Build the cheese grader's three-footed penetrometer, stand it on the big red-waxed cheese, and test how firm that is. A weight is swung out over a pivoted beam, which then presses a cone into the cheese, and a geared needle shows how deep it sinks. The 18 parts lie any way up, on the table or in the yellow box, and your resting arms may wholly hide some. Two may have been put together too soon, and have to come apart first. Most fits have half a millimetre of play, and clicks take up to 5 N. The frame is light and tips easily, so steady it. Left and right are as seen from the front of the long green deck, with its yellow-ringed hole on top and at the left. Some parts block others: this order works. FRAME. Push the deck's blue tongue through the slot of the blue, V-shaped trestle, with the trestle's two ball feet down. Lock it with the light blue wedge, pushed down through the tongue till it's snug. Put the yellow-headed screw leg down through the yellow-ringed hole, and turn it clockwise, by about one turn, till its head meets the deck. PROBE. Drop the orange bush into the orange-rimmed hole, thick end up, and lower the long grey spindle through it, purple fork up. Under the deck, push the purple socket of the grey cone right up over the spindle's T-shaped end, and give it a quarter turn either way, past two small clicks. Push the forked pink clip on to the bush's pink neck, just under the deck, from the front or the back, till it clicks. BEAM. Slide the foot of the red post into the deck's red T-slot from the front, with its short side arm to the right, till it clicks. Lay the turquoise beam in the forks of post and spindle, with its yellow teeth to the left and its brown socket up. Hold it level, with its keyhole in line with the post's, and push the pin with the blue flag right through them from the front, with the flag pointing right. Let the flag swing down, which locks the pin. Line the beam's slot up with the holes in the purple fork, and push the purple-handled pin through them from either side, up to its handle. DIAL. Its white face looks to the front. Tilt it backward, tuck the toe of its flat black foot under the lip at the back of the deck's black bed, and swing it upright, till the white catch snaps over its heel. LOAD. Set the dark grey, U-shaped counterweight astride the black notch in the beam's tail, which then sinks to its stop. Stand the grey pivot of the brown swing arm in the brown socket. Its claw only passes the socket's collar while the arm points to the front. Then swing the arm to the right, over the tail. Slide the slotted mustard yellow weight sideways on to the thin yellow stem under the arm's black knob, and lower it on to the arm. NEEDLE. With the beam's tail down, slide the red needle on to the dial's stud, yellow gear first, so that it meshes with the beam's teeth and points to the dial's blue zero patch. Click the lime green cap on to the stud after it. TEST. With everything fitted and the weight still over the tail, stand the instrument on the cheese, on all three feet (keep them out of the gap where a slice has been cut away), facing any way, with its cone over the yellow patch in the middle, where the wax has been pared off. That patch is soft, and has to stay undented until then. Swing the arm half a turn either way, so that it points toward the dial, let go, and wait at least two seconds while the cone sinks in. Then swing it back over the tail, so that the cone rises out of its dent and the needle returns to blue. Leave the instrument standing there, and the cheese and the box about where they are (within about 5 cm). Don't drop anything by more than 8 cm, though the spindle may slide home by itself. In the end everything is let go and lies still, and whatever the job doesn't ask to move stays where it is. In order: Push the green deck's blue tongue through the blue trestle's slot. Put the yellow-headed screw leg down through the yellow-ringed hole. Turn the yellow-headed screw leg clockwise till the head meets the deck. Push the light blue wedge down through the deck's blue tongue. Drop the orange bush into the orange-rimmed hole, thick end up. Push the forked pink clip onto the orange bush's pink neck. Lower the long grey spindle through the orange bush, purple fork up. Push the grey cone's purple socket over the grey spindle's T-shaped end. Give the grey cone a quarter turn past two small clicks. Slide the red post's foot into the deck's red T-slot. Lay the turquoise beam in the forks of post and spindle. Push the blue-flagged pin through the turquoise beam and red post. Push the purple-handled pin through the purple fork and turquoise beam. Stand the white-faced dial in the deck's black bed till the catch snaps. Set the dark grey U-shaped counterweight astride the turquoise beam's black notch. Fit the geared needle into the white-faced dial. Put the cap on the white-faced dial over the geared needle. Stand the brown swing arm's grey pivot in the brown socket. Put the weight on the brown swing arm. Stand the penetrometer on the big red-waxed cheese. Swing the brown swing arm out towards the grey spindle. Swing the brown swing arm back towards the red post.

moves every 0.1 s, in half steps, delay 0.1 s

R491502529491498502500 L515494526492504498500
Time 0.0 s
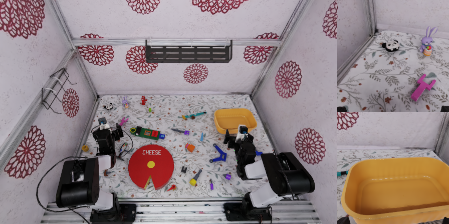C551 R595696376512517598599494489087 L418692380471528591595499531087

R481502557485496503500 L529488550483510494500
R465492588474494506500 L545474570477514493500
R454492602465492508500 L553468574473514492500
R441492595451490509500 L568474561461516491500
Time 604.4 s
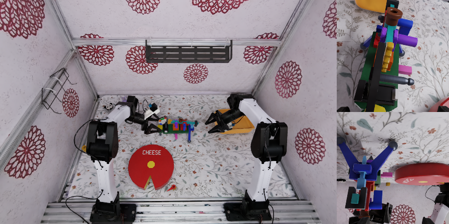C551 R554687372427567490520506402049 L489693381590544499509480402081

R511502381570410490500 L483544529543508467500
R504514386568408489500 L489558520530508476500
R495518390568404491500 L496540509520506484500
R491516395569404493500 L499512506515504489500
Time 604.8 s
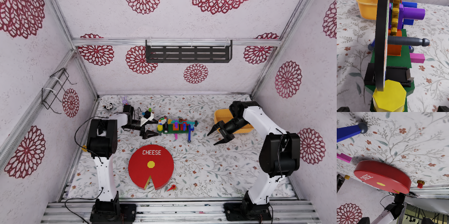C551 R555687354434573483556532424049 L486704383595530503505494400081

R489518407568404497500 L499490506512502493500
R487520415568404499500 L497486505510502494500
R483522424567402501500 L497488503505500495500
R482524428566402501500 L495488503505500495500
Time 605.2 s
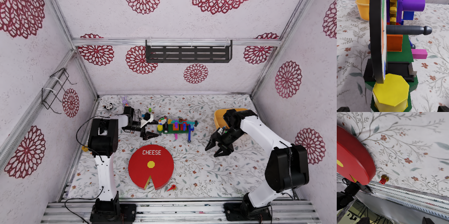C551 R551689337444579476582548469049 L486705384596528503504498400081

R478524433565402503500 L496490501
R476526435563404504500 L498492500
R473526440562404506500 L500494500
R471526446560404508500 L500496498
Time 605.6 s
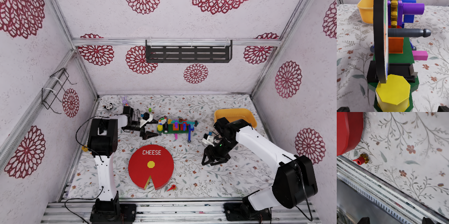C551 R546692324454585473582552524049 L486704384596526504504500400081

R466526453559404510500
R463528456557404509500
R460530460555404511500
R455528465555404513500
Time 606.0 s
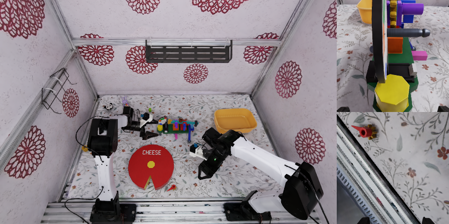C551 R540696313464589473556544571049 L486704384597526504504499400081

R449530472553406512500
R444528475552404514500
R436532483550404514500
R430538492548404513500
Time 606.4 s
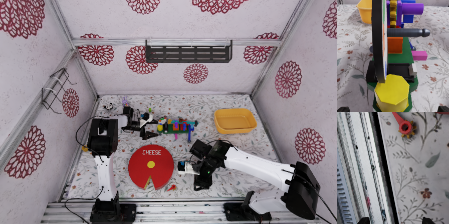C551 R532699304472593476511528596049 L486704384597526504504499400081

R417538512544410512500
R403528529543416516500
R400520549537434517500
R409516555529448515500
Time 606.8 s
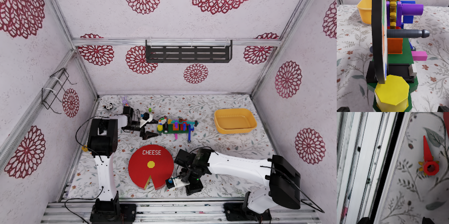C551 R520707303480596480467512594049 L486704384597526504504500400081

R441508544522468511500
R467500529516480510500
R488494516511488507500
R491494510509494506500
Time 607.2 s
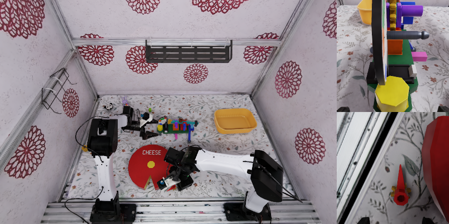C551 R511709308479596484452504588049 L486704384597526504504500400081

R491492510507496506500
R493494511507498506500
R494494509507498504500
R494494507505500503500
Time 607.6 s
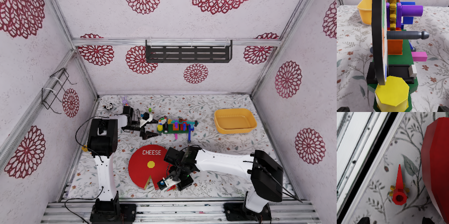C551 R511709308479597485451502587049 L486704384597526504504500400081

R497494505
R498494501
R498494500
R500494500
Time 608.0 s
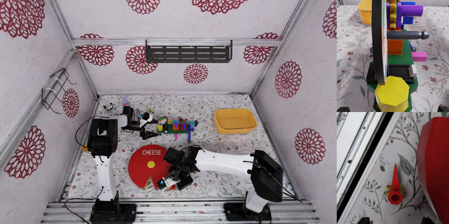C551 R511709309478597487450500587049 L486704384597526504504500400081

R500494500
R500496500
hold
hold
hold
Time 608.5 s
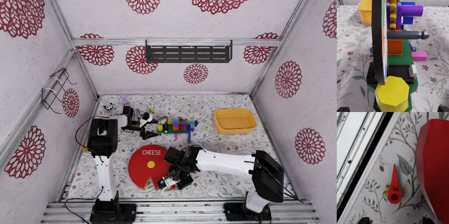C551 R511708309477597487450500587049 L486704384597526504504500400081

R497516497500500500489 L516504502
R493530494500500500489 L530508503501502502500
R495530495498500500494 L528506504
R498542491 L533504508
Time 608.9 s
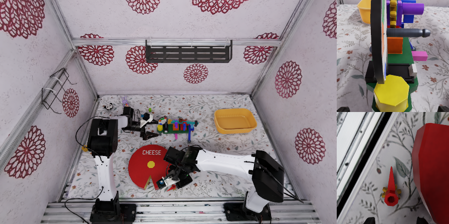C551 R509708310475596488450498587039 L487704384597526504504499400081

R500548490497502493500 L531506507
R503550488496502493500 L525508508
R505550489496502491500 L525506508
R504546491496502493500 L522502509
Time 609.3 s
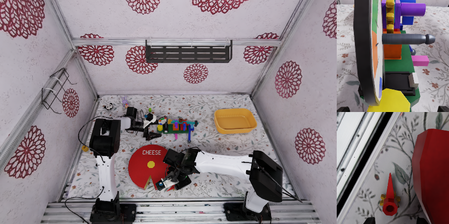C551 R508711309474596489450497586039 L491705384597526503503499400081

R504546491496502493500 L522504509
R507544489496502491500 L521502509
R507546489496502491500 L521502509
R507546489496502491500 L521502509
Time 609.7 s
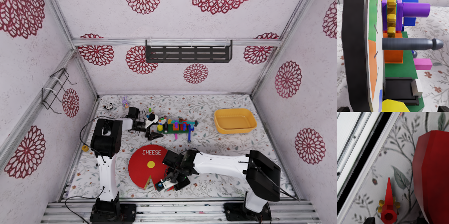C551 R507713309474596489450496586039 L493706384597526503503499400081

R510544492496502491500 L517502508
R510538492496502491500 L513502507
R512534493496502491500 L509502506
R512532493496502491500 L507502506
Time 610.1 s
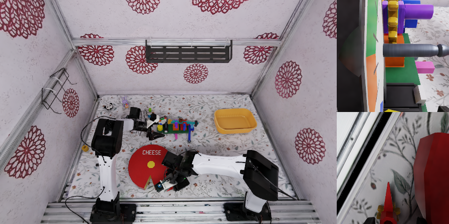C551 R506715309474596489449496586039 L495706384597526503503499400081

R514532491496502491500 L507502506
R514532491496502491500 L507502506
R514528491496502491500 L505502503
R507514496497502495500 L503502503
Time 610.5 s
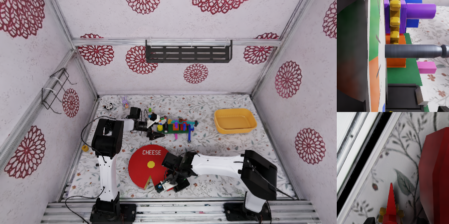C551 R508718308476596488450498586039 L495706385596526503504500400081

R500504498
hold
R500500500500500500469 L500500500500500500466
R500500500500500500469 L500500498500500500466
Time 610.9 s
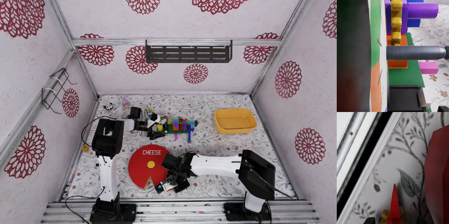C551 R508719308477597487450500587031 L496706385596527504504501400074

R500500498500500500484 L500500498500500500482
R500500498500500500491 L500500498500500500489
R500500498500500500491 L500500500500500500489
R502500500500500500491 L500500500500500500489
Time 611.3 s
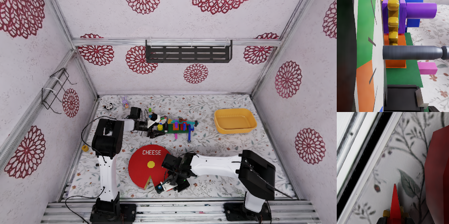C551 R508719308477597487451500587017 L496706385596527504504501400060

hold
R502488500
R500476500
R500464500
R500452500
R506420499505498505490
R516394500510496509490
R525358514529490517490
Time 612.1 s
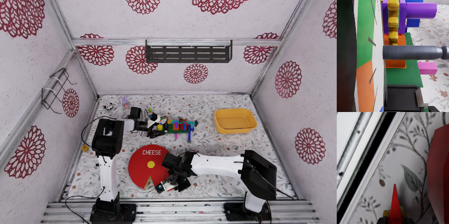C551 R509715307479597487451501587017 L496706385596527504504501400060

R531338528544484523490
R529342554565478527490
R521352577582476529490
R512378599595478526490
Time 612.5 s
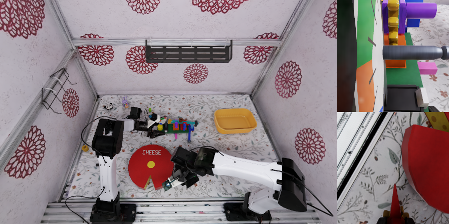C551 R513693311466594506447476581017 L496706385596527504504501400060

R502398613604484522490
R491418629609494519490
R478420641612500520490
R464422654616512521490
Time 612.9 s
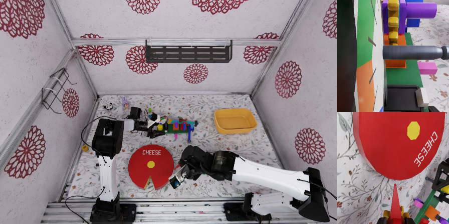C551 R515682324456579542444439557017 L496706385596527504504501400060

R454420662618520523490
R443436674613534524490
R438454679609544525490
R439476658593542526490
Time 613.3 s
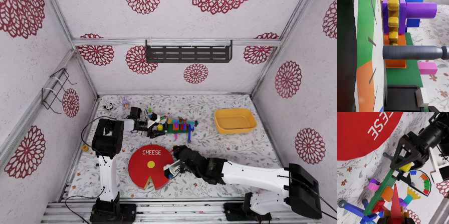C551 R509684345458550576447419524017 L496706385596527504504501400060

R444486637580540529490
R454488608563532531490
R462482584548526532490
R476438568537518533490
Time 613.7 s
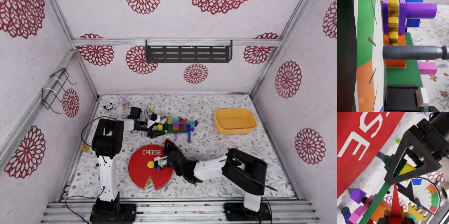C551 R500699362469527591448415507017 L496706385596527504504501400060

R487424565529512527490
R500434551520510521490
R502446537515508516490
R497460522509504512490
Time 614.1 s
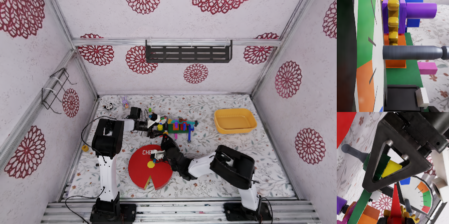C551 R498695369472515595455411501017 L496706385596527504504501400060

R496468516508504510490
R496468516508504510490
R496468516508504510490
R499472514508504508490
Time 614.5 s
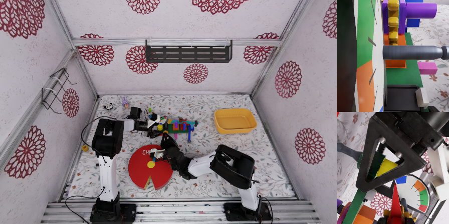C551 R498693369472513595457410500017 L496706385596527504504501400060

R502482511505504505490
R505492505
R503498503
hold
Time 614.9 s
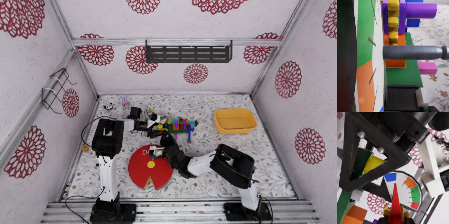C551 R497690371473510596460409498017 L496706385596527504504501400060

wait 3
R501500502
R503500505499500504490
R504500507
R504500509499500506490
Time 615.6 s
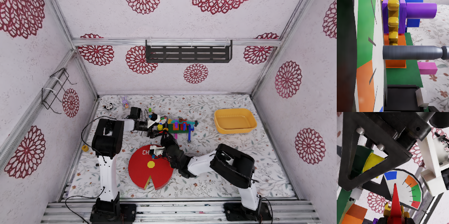C551 R498690372474509596460408498017 L496706385596527504504501400060

R501500504499500506490
R498502501499498506490
R494502499499498506490
R494500499499498506490
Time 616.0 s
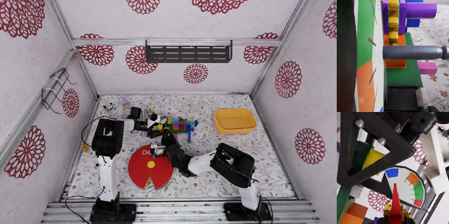C551 R499690373475509596460408498017 L496706385596527504504501400060

R496500499
R496498499
R497500497
R497498497
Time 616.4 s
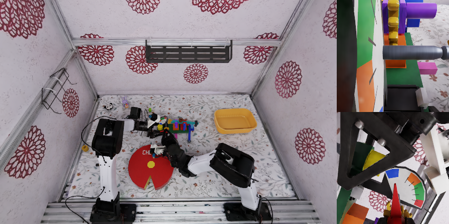C551 R499691373475509596461408499017 L496706385596527504504501400060

R496498499
hold
hold
R498498501500496502490
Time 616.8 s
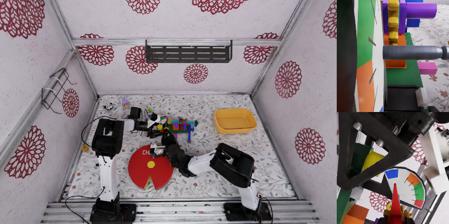C551 R499691373474509596462407499017 L496706385596527504504501400060

R497498505
R497498512
R500498516
R500500516
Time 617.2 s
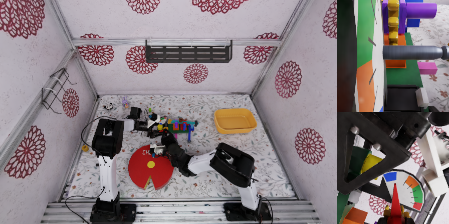C551 R498690373472509596464407498017 L496706385596527504504501400060

R502504511
R502504509
R501504504
R501504504
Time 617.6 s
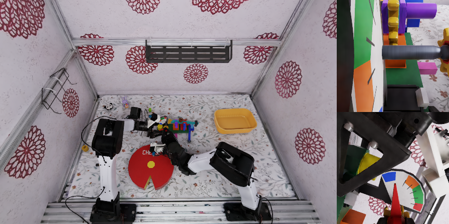C551 R498690375472509596464407498017 L496706385596527504504501400060

R501502504
R501502504
hold
hold
hold
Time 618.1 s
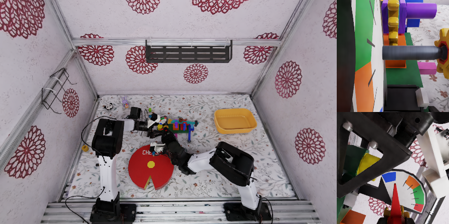C551 R498690375472509596464407498017 L496706385596527504504501400060

hold
R501502504498502500490 L502500499
R500500508496504499490
R503500515 L503500497500502498490
R505500515 L503500495
R503500515 L503500495
R501500513 L503500495
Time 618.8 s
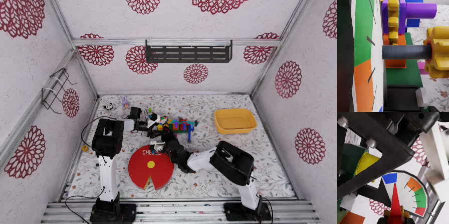C551 R499690377473510596463407500017 L496706385596527504504501400060

R501500513 L503500495
R501500513 L503500495
R501500513 L503500495
R501500513 L503500495
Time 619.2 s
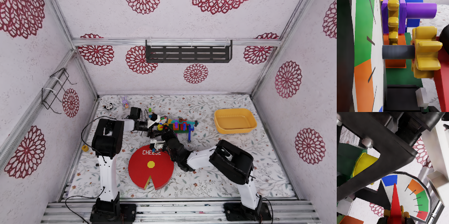C551 R498690379473511596463407500017 L496706385596527504504501400060

R501498513 L503498495
R501500513 L503498495
R501498515 L503498495
R501498515 L503500497
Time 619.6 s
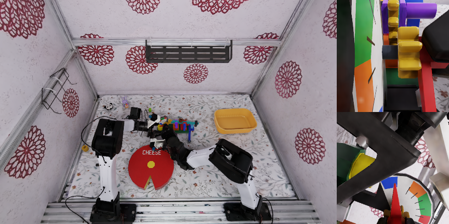C551 R498690381473511596464407500017 L496706385596527504504502400060

R501498513 L503500497
R500498510
R500500508 L500500498
R497500503 L500500500
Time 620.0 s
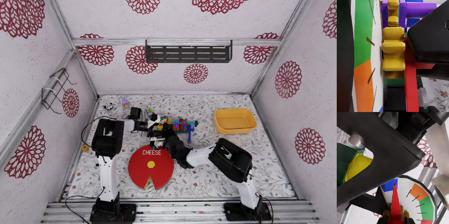C551 R498690383474511596464407500017 L496706385596527504504502400060

hold
hold
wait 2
R499500498500500500522 L499500504500500500490
R499500494500502498522 L501500506500498502490
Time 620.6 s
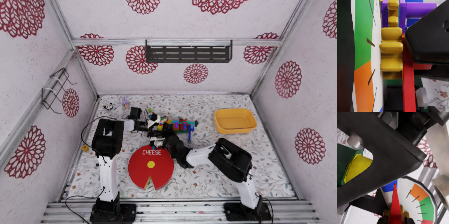C551 R498690383474511596464407500019 L496706385596527504504501400060

R499502494500502498516 L501500506
R502506492 L501502506
R504506493 L499500506
R504506493 L499500506
R504506493 L499500506
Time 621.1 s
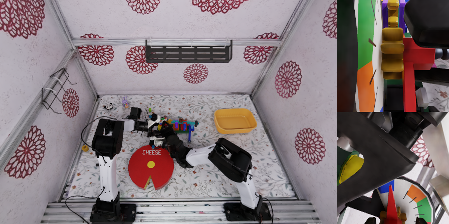C551 R498689383474510596464407500037 L496706385596527504504501400060

R505506495 L499500506
R503506495 L499500506
R503506495 L499500506
R501506494 L499500506
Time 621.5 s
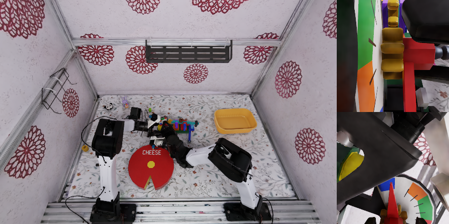C551 R499689383475510596464407500037 L496706385596527504504501400060

R501506494 L499500506
R499504496 L499500506
L499500506
L499502506
